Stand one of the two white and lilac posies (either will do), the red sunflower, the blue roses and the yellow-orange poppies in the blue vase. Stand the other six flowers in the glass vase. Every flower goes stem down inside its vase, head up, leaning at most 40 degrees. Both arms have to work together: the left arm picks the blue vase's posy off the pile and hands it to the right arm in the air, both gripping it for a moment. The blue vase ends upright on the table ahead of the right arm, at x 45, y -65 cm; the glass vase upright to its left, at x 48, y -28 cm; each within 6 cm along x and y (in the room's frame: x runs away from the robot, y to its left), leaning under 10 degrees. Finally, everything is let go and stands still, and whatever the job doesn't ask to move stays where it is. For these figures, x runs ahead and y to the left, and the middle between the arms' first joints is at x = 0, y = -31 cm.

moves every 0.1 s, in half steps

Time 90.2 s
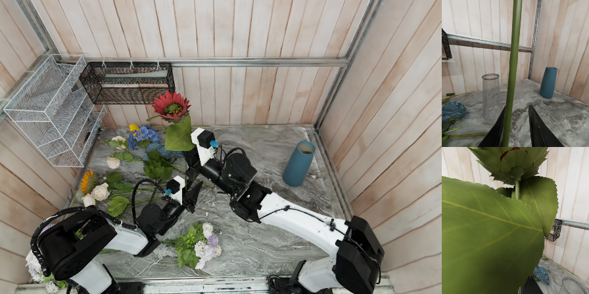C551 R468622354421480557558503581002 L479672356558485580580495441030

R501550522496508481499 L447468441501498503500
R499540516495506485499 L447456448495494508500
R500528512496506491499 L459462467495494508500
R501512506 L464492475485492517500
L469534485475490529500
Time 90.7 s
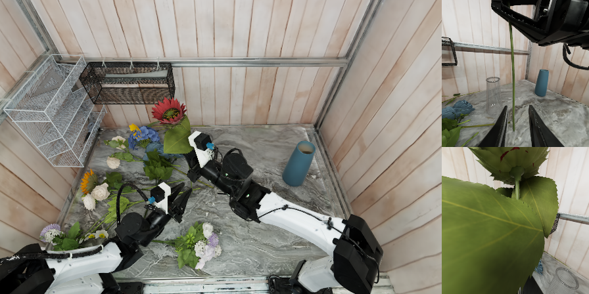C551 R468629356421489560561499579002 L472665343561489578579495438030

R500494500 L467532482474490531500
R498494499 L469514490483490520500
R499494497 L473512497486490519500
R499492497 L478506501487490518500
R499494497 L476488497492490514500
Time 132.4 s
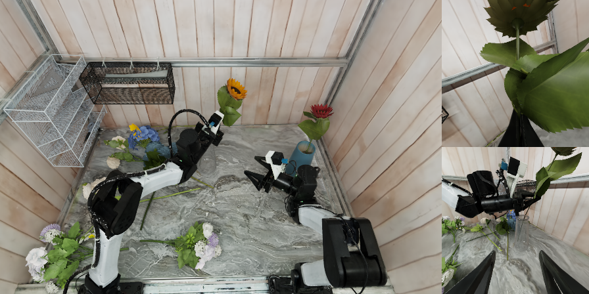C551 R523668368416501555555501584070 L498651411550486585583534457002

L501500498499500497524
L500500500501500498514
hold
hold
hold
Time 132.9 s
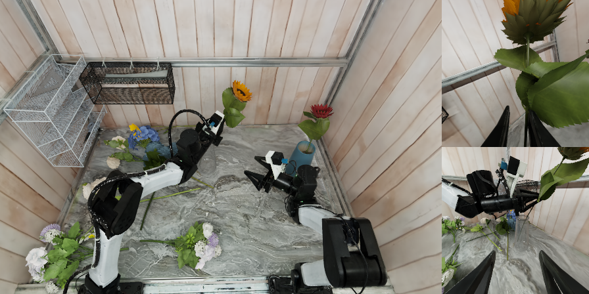C551 R523668368416501555555501584070 L498651411550485585584534457026

L483500475
L468496449
L454494426
L460462432
L456430427508498491500
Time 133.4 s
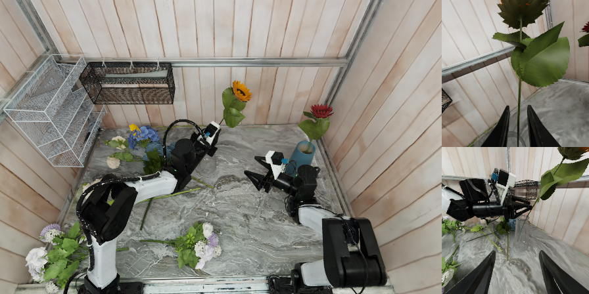C551 R523668368416501555555501584070 L493657403550491586583534455026

L449428423508496491500
L443452417503496492500
L435466424495490492500
L429476429486484492500
L443484448485486493500
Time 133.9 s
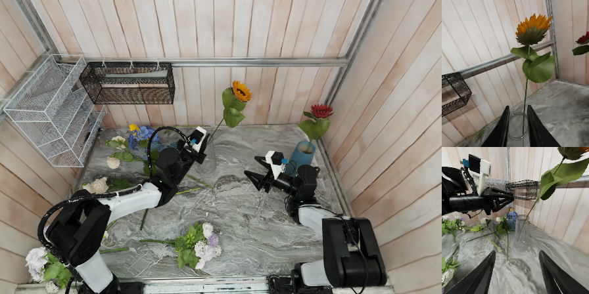C551 R523668368416501555555501584070 L483650390545490589586531460026

L437496458476480492500
L428516464467474493500
L413538462457468494500
L406540458452466494500
L402542457449464494500
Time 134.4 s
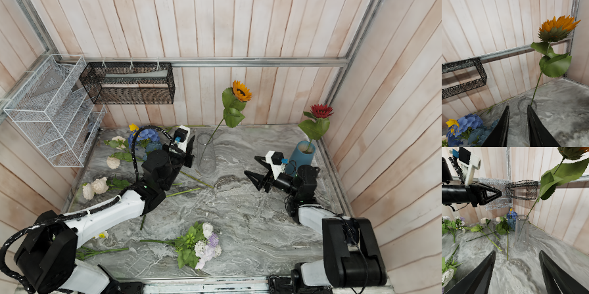C551 R523668368416501555555501584070 L471648384532500595593520469026

L402550457447462495500
L400558456446462497500
L401558455446462497500
L398548455448462496500
L392536454449460494500
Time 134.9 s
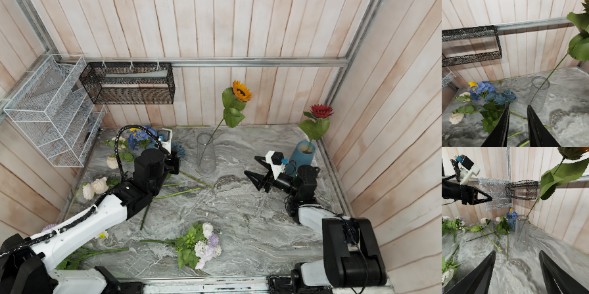C551 R523668368416501555555501584070 L455654376511529595599507487026

L391532451450460493500
L392536447449460494500
L397540445450460493500
L402544446452458494500
L412544448453458492500
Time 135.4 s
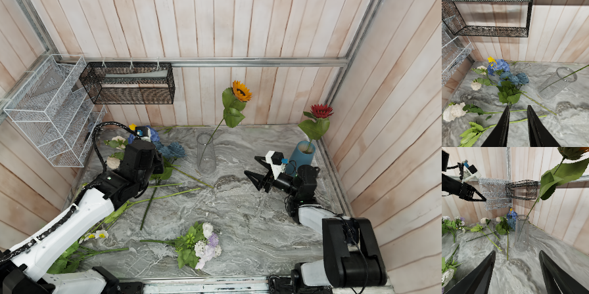C551 R523668368416501555555501584070 L440657372494550587600499507026

L421544453456456491500
L433548460459454491500
L440556465459452491500
L449556468461450490500
L454552471465448488500
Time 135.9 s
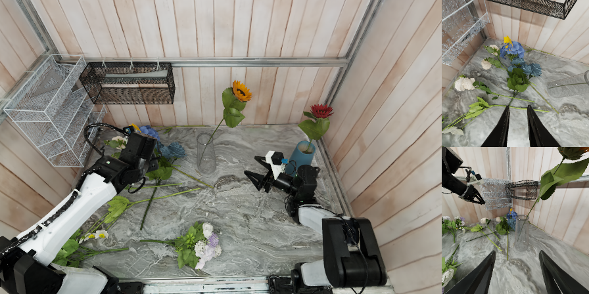C551 R523668368416501555555501584070 L431663369480569570593492535026

L459548475468446487500
L459546475471444486500
L461544476471444486500
L463544472471444489500
L464542471470444488500
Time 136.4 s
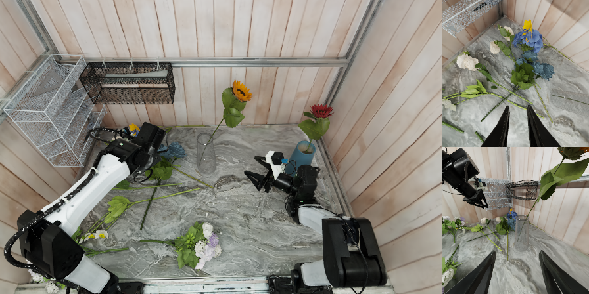C551 R523668368416501555555501584070 L429670372470579553577487563026

L467544470468446487500
L466544467466446486500
L471544463467446484505
L473544460465446485500
L474544458465448485500
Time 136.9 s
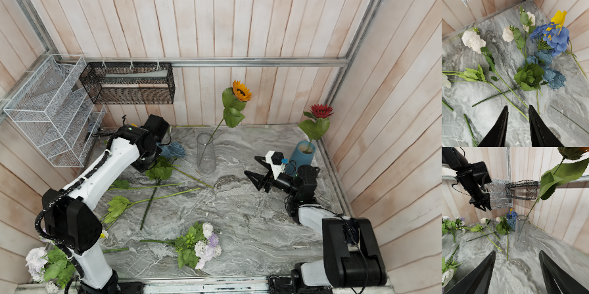C551 R523668368416501555555501584070 L428676375467588535552486584030

L476534455469462490500
L478532453469464490500
L479526451468466492500
L480526457469466493500
L478530456468468492500
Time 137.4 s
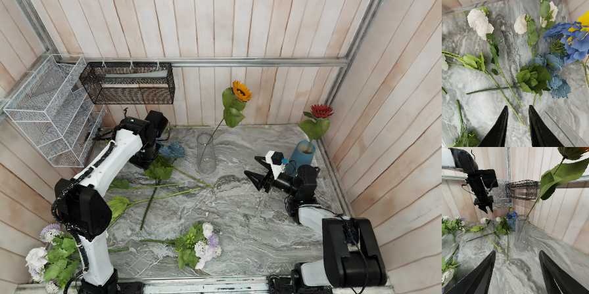C551 R523668368416501555555501584070 L427680376470593523531487594030

L480530452467468493500
L482526453468468492500
L483522452468474494500
L483516447471482498500
L483510447474490500500
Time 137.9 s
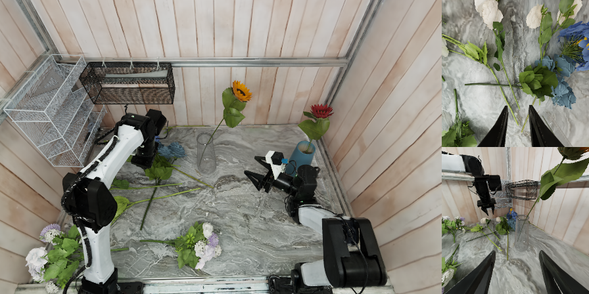C551 R523668368416501555555501584070 L426683377474596514517491598030

L483506447476494501500
L482506449476496504500
L481506451476496504500
L482504453478496505500
L487504461481498504500
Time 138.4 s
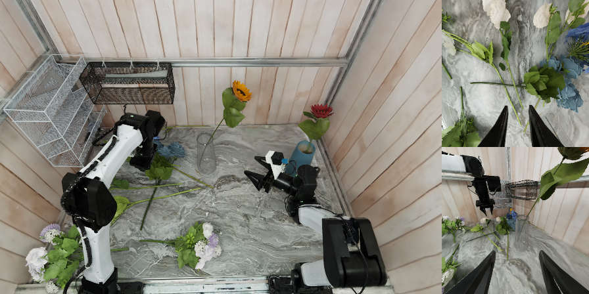C551 R523668368416501555555501584070 L425684374474596509515495599030

L491502469485498502500
L495502478489500503500
L496502488494500501500
L498502496
hold
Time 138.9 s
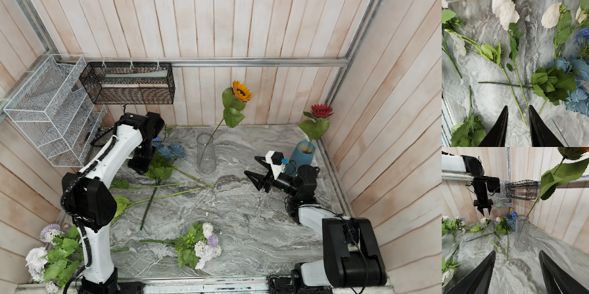C551 R523668368416501555555501584070 L424684370473596503514501599030

hold
L481526500500498504500
L463550498500494507500
L451564503503492511500
L448556515511492512500
L448546526519494512500
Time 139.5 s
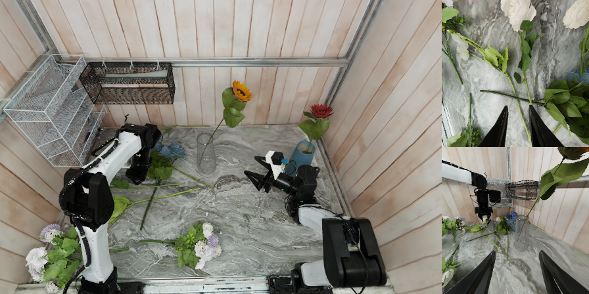C551 R523668368416501555555501584070 L417698367469595493509510599030

L448542526520494513500
L445540527521494515500
L445542527521494515500
L447538528521494515500
L453538527520498513500
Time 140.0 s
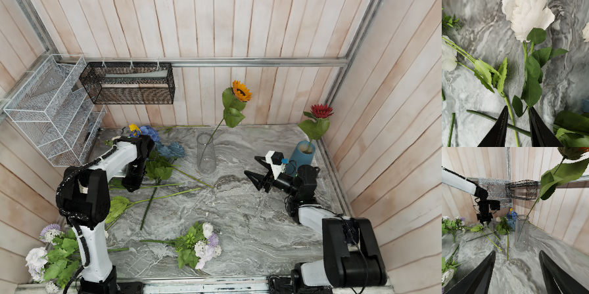C551 R523668368416501555555501584070 L408710366464593493502509600030

L459538528517500511500
L471524527515502510500
L476522527514504508500
L479526522509504508500
L479530515506504506500
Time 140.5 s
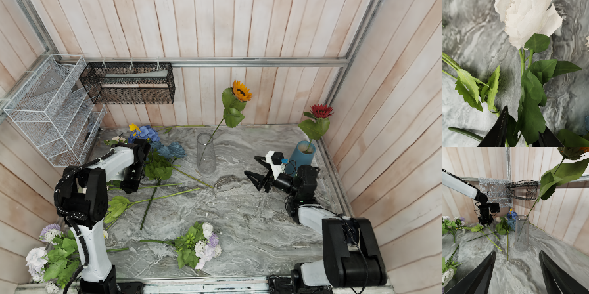C551 R523668368416501555555501584070 L403716368462593497500503600030

L482522514505504508500
L483520513505504508500
L485518512505506508500
L484520511503504507500
L482520510503504507500
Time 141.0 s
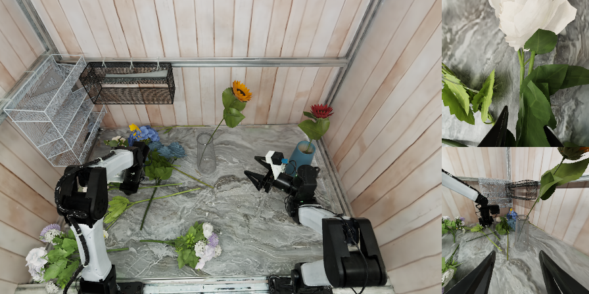C551 R523668368416501555555501584070 L401720369462593498500502600030

L482520510503504507500
L483520508503504507500
L486514508503504507500
L489510510503504507500
L490504508503504507500
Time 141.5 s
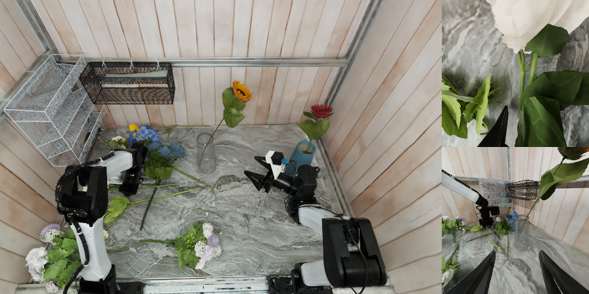C551 R523668368416501555555501584070 L400723369462593498500502600030

L490502508503504507500
L491502506503504507500
L491502506501504506500
L492502505501504506500
L494500506
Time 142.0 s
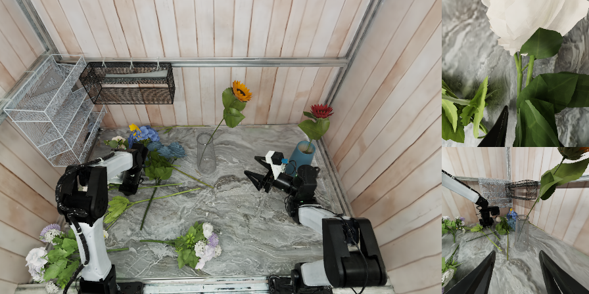C551 R523668368416501555555501584070 L399723370461592499501501600030

L496500502
hold
hold
hold
hold
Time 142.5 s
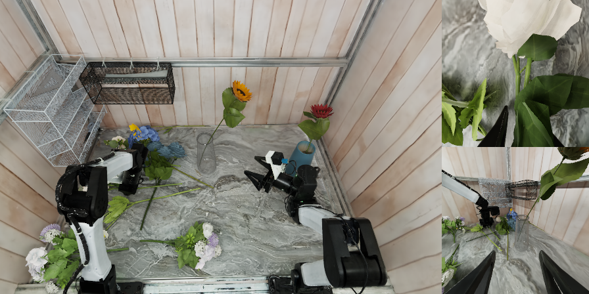C551 R523668368416501555555501584070 L399723370459591500502501600030

L500502500500500500470
L500502500500500500470
L500500500500500500489
L501500498
hold
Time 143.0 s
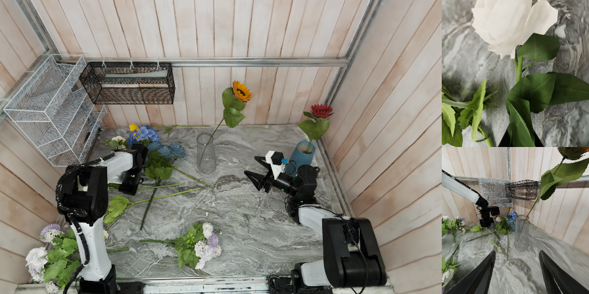C551 R523668368416501555555501584070 L399723370459591500502501600002

hold
L515472495
L528446489
L538420481
L543394484
L542374486508498498499
L535370482508496498499
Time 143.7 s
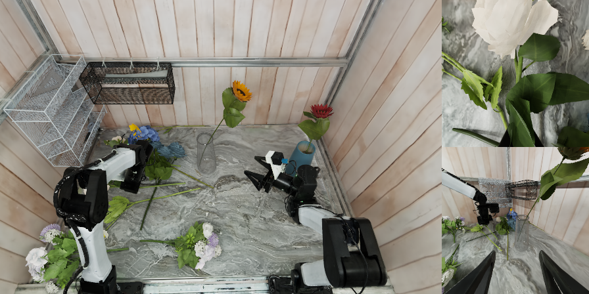C551 R523668368416501555555501584070 L404713367459591499503503600002

L531376472506496499499
L529382464
L521412471
L513438480
L507460485
